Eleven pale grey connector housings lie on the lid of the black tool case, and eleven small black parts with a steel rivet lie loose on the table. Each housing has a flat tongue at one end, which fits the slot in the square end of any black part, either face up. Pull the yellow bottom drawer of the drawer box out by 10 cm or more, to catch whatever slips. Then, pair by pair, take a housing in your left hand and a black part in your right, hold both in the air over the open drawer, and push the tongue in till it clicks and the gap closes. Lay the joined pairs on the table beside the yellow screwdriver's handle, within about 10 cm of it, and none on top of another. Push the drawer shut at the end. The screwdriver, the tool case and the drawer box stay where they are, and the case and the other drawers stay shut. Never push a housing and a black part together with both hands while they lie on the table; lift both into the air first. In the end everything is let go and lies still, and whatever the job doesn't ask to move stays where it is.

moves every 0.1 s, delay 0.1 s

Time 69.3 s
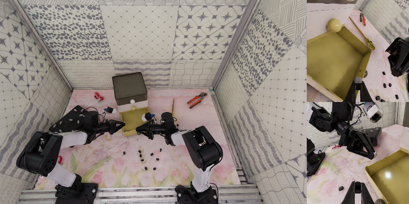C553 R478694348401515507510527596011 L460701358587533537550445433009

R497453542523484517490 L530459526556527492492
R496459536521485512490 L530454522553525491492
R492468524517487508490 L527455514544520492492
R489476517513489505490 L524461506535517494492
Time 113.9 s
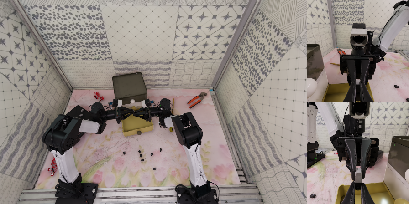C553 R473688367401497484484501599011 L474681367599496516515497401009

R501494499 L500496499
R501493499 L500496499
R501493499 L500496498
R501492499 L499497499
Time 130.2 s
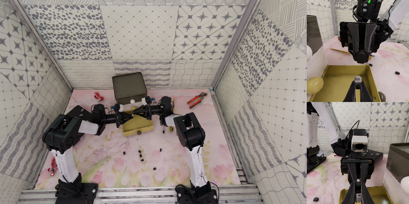C553 R473682367401497485484504599011 L472694367598509518519493402009

R497491499503500502490 L506486500507503498492
R497491499503500502490 L506486501507503498492
R497491500503500502490 L505486501507503498492
R497492500503500501490 L505487501506503498492
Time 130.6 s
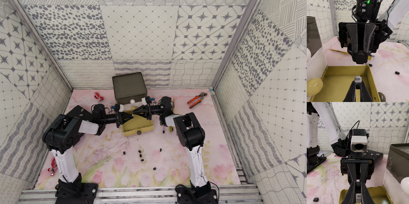C553 R473682367401496484484503599011 L472693367598508517518494402009

R497494500 L503491500505502498492
R498496500 L502495499503501499492
R499497501 L500498500
R500497501
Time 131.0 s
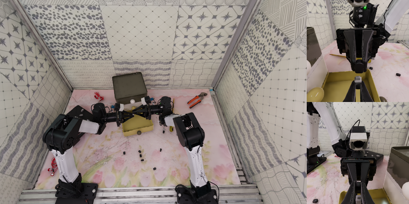C553 R472681367401496484484502599011 L473690367599506516516500401009

R500497501
R500497501
R501497501
R501497501
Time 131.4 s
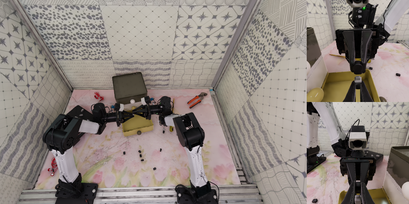C553 R472681367401496484484501599011 L473690367599506515515500401009

R501496500
R501496500
R501496500
R500496500
R501496500
R501496500
R501496500
R500497500
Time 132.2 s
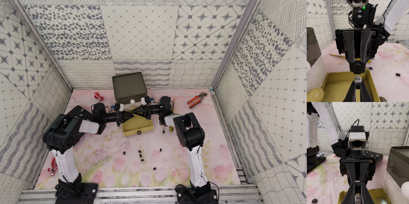C553 R472681367401496484484501599011 L473690367599506515515500401009

hold
hold
hold
R500503500 L500498500
R501504499 L500495500
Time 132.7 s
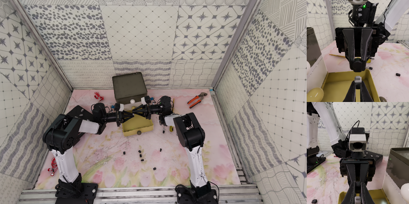C553 R472680367401496484484501599011 L473690367599506515515499401009

R500506499 L500493500
R500509500 L500490500
R500517499496500499490 L500481500505500498492
R500525497493499497490 L501472500510500497492
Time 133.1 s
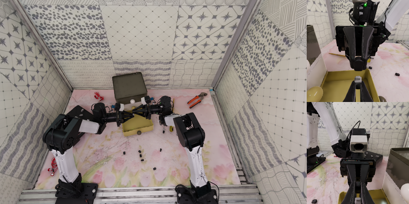C553 R472680367401496484484500599011 L473691367599506515515498401009

R501536496488499495490 L501461500515501496492
R501546494484498493490 L501454500519501494492
R501555492480497492490 L502449498522502494492
R502563489476496491490 L502444497526502493492
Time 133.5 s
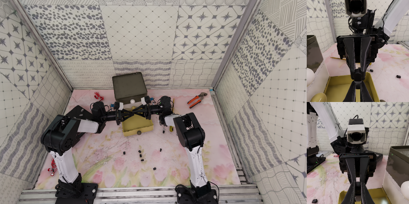C553 R472681367401496485485502599011 L473687367599505515515502401009

R502573485472495489490 L502432496532503491492
R503584483467495487490 L502421494537504489492
R502563488476496491490 L501443496526502492492
R501543493484498494490 L501464499516501495492
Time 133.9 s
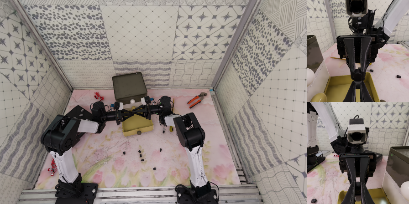C553 R472681367401496485485501599011 L473687367599505515515502401009

R500522496492499498490 L500486499506500498492
R500503500501500501490 L499507499496499501492
R500504499 L499506499496499501492
R500506499 L499505499496499501492
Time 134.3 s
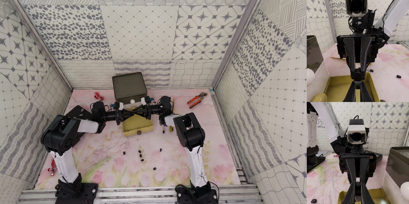C553 R472681367401496485485500599011 L473687367599505515515502401009

R500507499 L499505499497499501492
R500507499 L499505499497499501492
R500507499 L499504499
R500508499 L499503499
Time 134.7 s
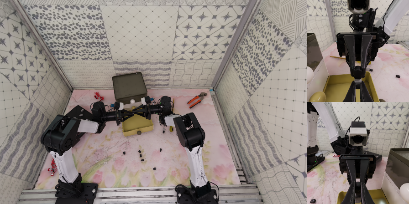C553 R472680367401496485485499599011 L473688367599505515515500401009

R500508499 L499502499
R500508499 L499501498
R500509499 L499501498
R500509500 L499501498
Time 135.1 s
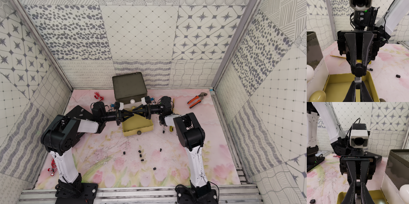C553 R472680367401496485485498599011 L473688367599506516516499401009

R500509500
R500507499
R500504499 L500498499
L500497499
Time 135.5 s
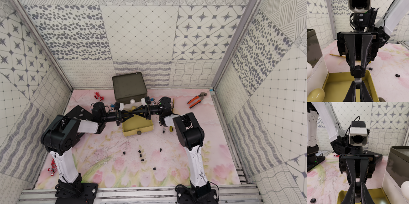C553 R472682367401496484484500599011 L473689367598506516516499401009

L500497500
L500497500
L500497500
L501497499
L501497500
L500498500
L500498500
L500498500
L500498500
L500498500
L500498500
R500501500 L500498500
R500502500 L500498499500500500492
R500513498495500498490 L501486500505500499492
R500525497491499496490 L502475500511501497492
R501537495485498494490 L502462501517501495492
R501549494480497492490 L502449501524502493492
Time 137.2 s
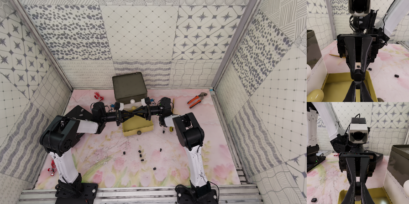C553 R472683366401496484484500599011 L473688366599507516516498401009

R502561490474497490490 L502434499531503491492
R503575486468496487490 L502419497539504489492
R504588482461494485490 L502404493546505487492
R505600477455493483490 L502389490553506485492
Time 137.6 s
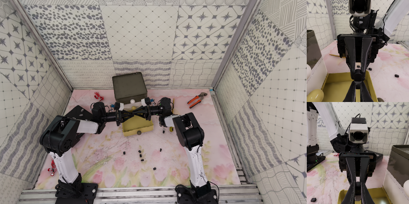C553 R472683366401496484484500599011 L473688366598507516516498401009

R505598477455494483490 L502390490553506485492
R506597477455494483490 L502390489552506485492
R504567485468496488490 L502418495539504489492
R502543493479498492490 L502446500525503492492
R501521498490499496490 L500474501512501496492
R500494503501501501490 L499501501499500500492
R500496503
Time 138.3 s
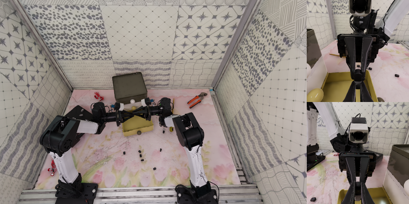C553 R472683366401496484484499599011 L473689366598507516516498401009

R500498503 L500498501
R500498502 L500498501
R500498502 L500498501
R500498502 L501498501
R500498502 L501498501
R500498502 L501498501
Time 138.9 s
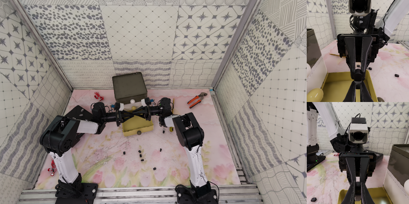C553 R472683366401496484484500599011 L473689366598507516516498401009

R500498502 L500498501
R500498502 L500498501
R500498502 L501498501
R500498502 L501498501
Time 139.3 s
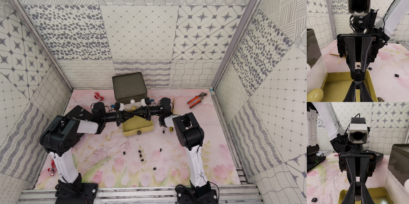C553 R472683366401496484484501599011 L473689366598507516516498401009

hold
hold
hold
hold
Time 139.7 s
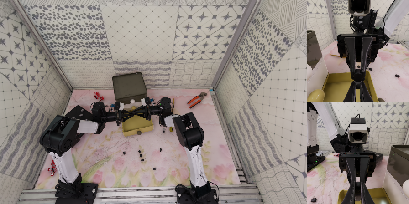C553 R472682367401496484484500599011 L473688366598507516516499401009

L500500499500500500524
L500500499500500500524
L500501500499500500518
L499503500
R500497500 L499504501
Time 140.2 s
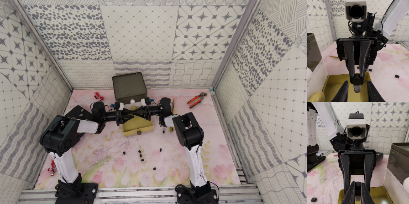C553 R472684367401496484484502599011 L474687366599506515515500401032

R500496500 L499504500
R504495500501501500490 L494504500498497501500
R507494501501502500490 L489505499498496501500
R518492503498507500490 L474506498495490502500
R528490504496511499490 L460509498492485503500
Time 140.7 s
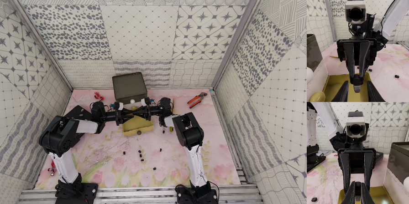C553 R473684367401496485485503599011 L472687366598506516516500401032

R541491510487521497490 L445518499480475506500
R547490515480528495490 L438526500468468509500
R550499516471535490490 L433536496455462513500
R550511516463538487490 L430544492447459515500
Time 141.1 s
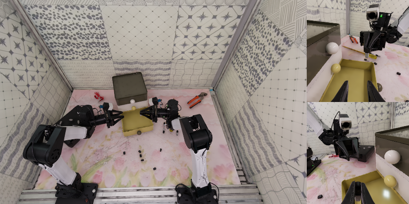C553 R485685369400500505505520598011 L456686366591514538540487409032

R550522512459538483490 L429545489445459516500
R551530507457537481490 L428547485445459516500
R553534502456535478490 L428541486447461517500
R554537496456533476490 L428532486450463518500
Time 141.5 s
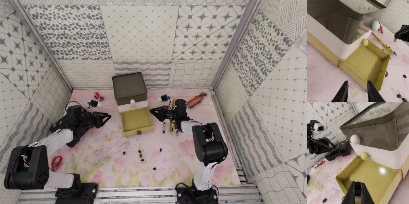C553 R500689374410524537544549575011 L435690366568544559574463444032

R555535494457531474490 L428528484451466518500
R554528494460528473490 L428528480451468519500
R554522494463525471490 L429533478450470519500
R554520492464522470490 L430536476448472519500
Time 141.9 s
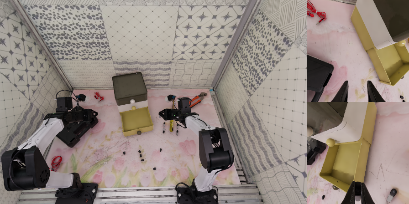C553 R514698375434561544575556535011 L413690369538574556592463487032

R552523494464519469490 L433534480451476518500
R551531494464516469490 L436531485455479517500
R548536494466514471490 L446532484460484515500
R546535495469511473490 L455534481464487514500
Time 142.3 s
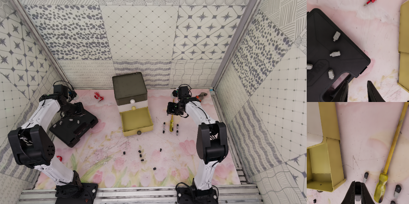C553 R527701381463587533593538506011 L393695372514594530595479522032

R543534496474509476490 L471532476470492510500
R541534497477508479490 L482528475475495508500
R536535492480506482490 L490520477481497505500
R531534491482505485490 L493514481486499504500
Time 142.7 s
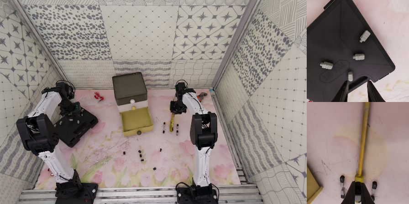C553 R538712384486598513598515491011 L385701371504599510594493533032

R524530490486503488490 L495512485489499502500
R518526492490503491490 L497512486490500501500
R513521493494502495490 L497512487491500501500
R509517495496502497490 L497512488491500501500
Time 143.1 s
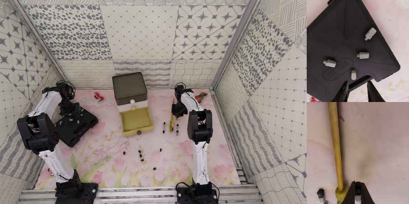C553 R544722384497600502599503487011 L384702370502600507594496533032

R507513496498501498490 L498511489492500501500
R505513495 L498507492495500501500
R504511494497501499490 L499502496
R504509495
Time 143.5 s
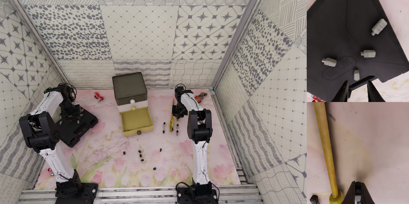C553 R545725383499600501599501486011 L384705368501600500594499534032

R503507495
R503507495
R503506495
R503505495
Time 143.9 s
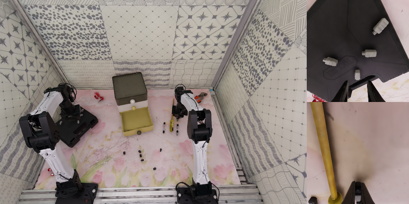C553 R546725383499600500599501486011 L384705367501600500594500534032

R503505495
R503504495
R502503496
R501502498
hold
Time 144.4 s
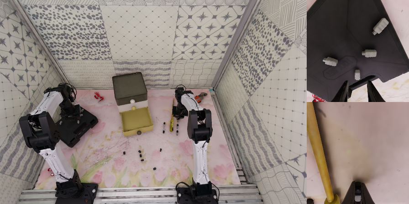C553 R546726383500600499599500485011 L384705367501600500594500534032

hold
hold
hold
R500500500500500500514
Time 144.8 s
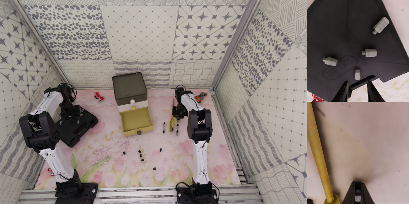C553 R546727382500600499599500485011 L384705367501600499594500534032

R499500500500500500510
R499500500500500500508
hold
hold
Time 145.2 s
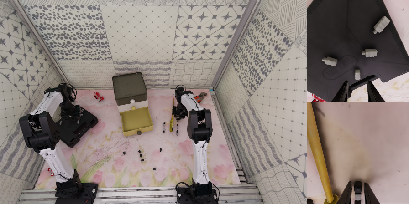C553 R546727382500600499599500485021 L384705367501600499594500534032

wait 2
R500493499
R500486499
R495471489500495500500
R490455480501491500500
R480447462502480501500
R469442446504470501500
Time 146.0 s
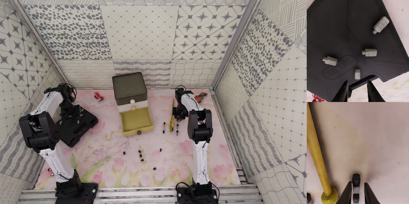C553 R546724378500600495599499488021 L384705367501600499594500534032

R460451435505458501511
R458464434505451502511
R460479436505446502506
R462488438505444503500
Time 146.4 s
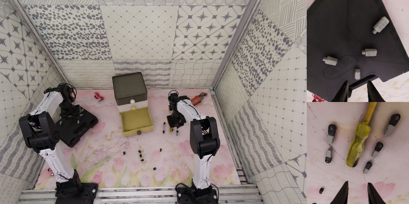C553 R535713355501600494597500526031 L384705367501600500594500534032

R461492439505441503500
R460493440506439504500
R460495440506436505500
R460498439505434505500
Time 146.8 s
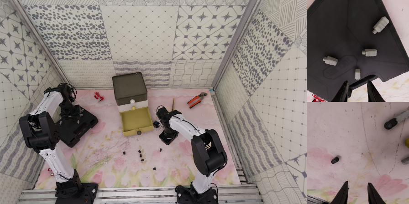C553 R523713331504600494566502575031 L384705367501600500594500534032

R461502440504432505500
R461505441503432506500
R467508450503439506500
R471510459503447506500
